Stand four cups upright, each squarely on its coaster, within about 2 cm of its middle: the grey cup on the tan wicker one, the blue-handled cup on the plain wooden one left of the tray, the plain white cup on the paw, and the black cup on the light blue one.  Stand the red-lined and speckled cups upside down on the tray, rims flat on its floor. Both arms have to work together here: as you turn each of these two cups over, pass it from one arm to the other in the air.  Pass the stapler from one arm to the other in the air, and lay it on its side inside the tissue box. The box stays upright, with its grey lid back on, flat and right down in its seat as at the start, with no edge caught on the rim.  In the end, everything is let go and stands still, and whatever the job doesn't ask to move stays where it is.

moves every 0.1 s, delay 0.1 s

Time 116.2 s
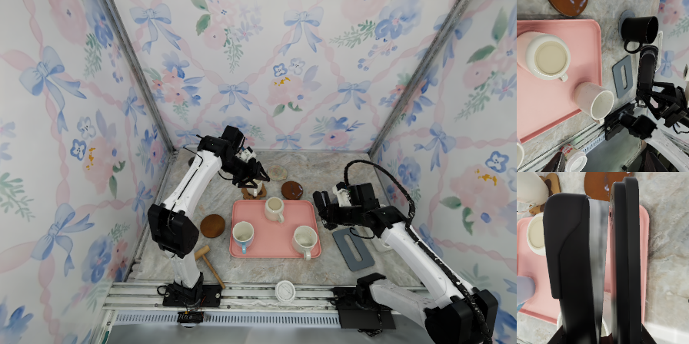C552 R569690344463582544592537508044 L507658363569573499573431501055

R568512491508485483490 L495503497
R567512492508484483490 L497502498
R568512494509485482490 L499502499
R567512496509485482490
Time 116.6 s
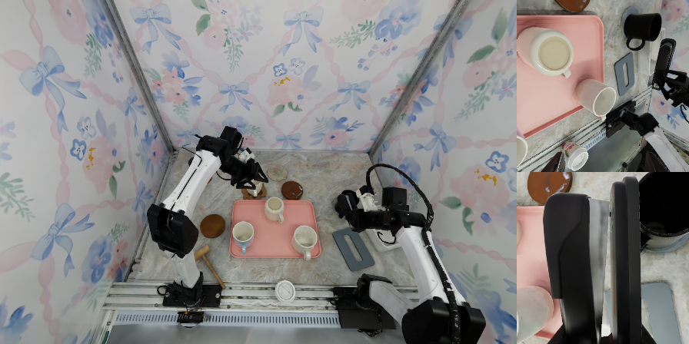C552 R596694343478584549598518513044 L506659362568573497573432502055

R562515499507486485490
R558516503506487487490
R549517507506488491490
R544516509506490494490
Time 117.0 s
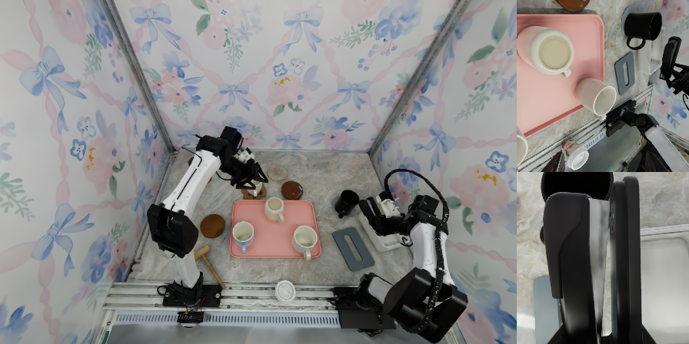C552 R620700341490586550598501518044 L506659362568573497573432502055

R531514509504493499490
R522511508503495502490
R509502508503496503490
R502494507504497503490
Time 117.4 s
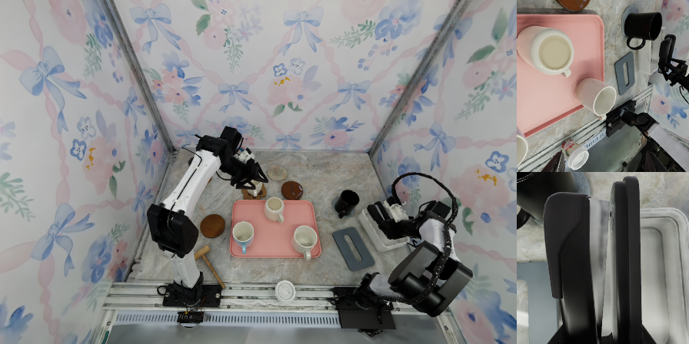C552 R633708341491587548597497523044 L506659362568573497573432502055

R497491506505498503490
R495491505504499504490
R495492504504499505490
R494492504503500505490
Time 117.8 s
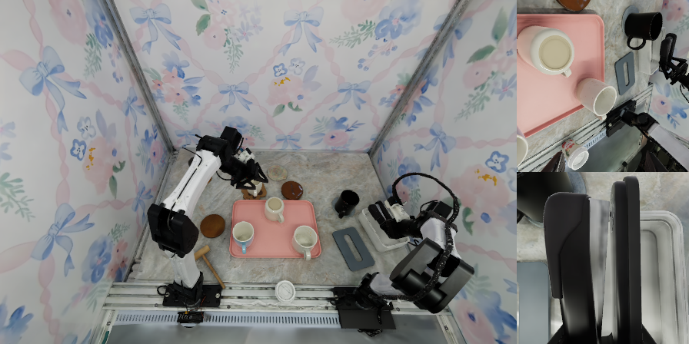C552 R633707342491586550597496524044 L506659362568573497573432502055

R495493503503500505490
R495496501501500504490
R496499499500500503490
R497500498
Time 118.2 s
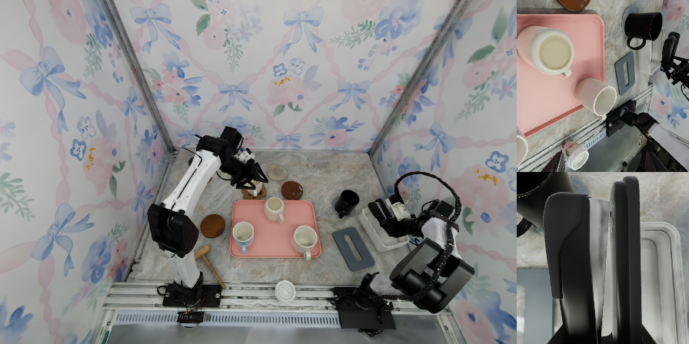C552 R632706344489584552597497525044 L506659362568573497573432502055

hold
hold
hold
hold
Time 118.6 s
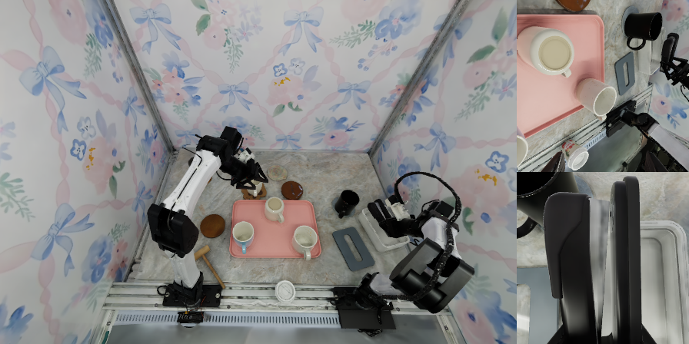C552 R632706343487585552597499525044 L506659362568573497573432502056

hold
R512504504502500499490 L506510501506499507480
R522507508503499498490 L513519503512499514480
R528513510504499498490 L523532494517500522489
R528516510504498497490 L533533483520502527500
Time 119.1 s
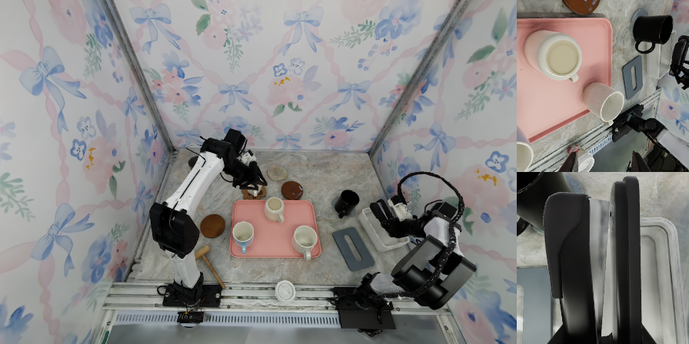C552 R635707343488584552597500523044 L508665362563578498578437500036

R518518507503497497490 L536535474522503530500
R510520504502497497490 L535535472524502531500
R504519499501497498490 L532538472523502531500
R500520494499497499490 L530539473522502531500
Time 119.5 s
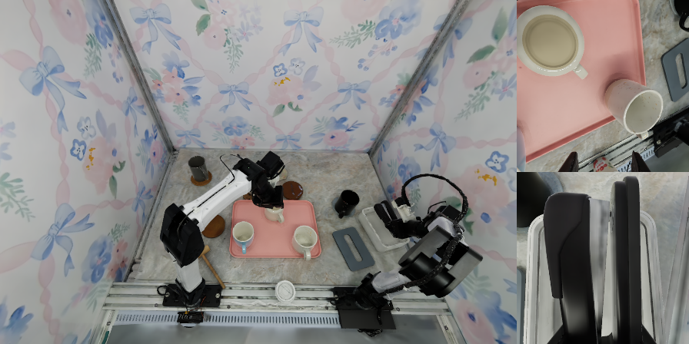C552 R641712345489584554597498523044 L524680347538592505591464480036

R499523490497498499490 L527538480519502528500
R499525491495498499490 L524539483516502526500
R499528492493499498490 L521525490513501518500
R501530493491499497490 L519512492512501512500
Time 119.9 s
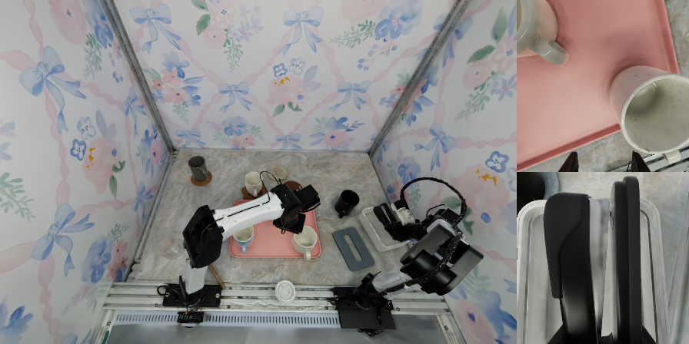C552 R642716344489584553597498523044 L537697334511598516594495466036

R500532493489499496490 L509500499509499507500
R499532494489499496490 L502496503508498505500
R495531494489499497490 L495494505506498504500
R492531492490499499490 L495494504505498503500
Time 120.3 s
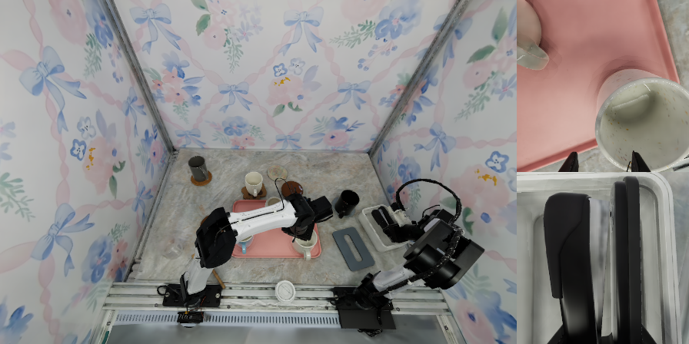C552 R643722343490588547597497524044 L541699333509598520594499466036

R493524492492500499490 L495495503504499503500
R495518492493500500490 L495495503504499503500
R496513493495500499490 L497495502504499503500
R497512494495500499490 L498496501503500502500
